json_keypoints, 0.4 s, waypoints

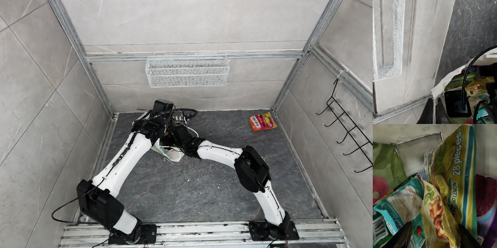R 423 178 156, 61 62 -49, 66 -74 -12, 57. L 423 151 321, 81 -7 -58, -58 -22 -79, 3. Camera -112 70 903, 64 -1 -77, -2 -100 -1
{"right": {"points": [350.1, 103.2, 215.0, 397.8, 206.6, 161.1, 448.9, 149.5, 151.9]}, "left": {"points": [325.2, 159.1, 390.2, 416.2, 148.5, 311.9, 429.4, 153.5, 329.7]}}

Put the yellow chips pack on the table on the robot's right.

{"right": {"points": [329.9, 95.4, 215.7, 380.4, 192.7, 153.1, 429.6, 132.3, 147.8]}, "left": {"points": [323.6, 160.4, 390.5, 415.0, 148.9, 313.0, 426.6, 153.2, 328.6]}}
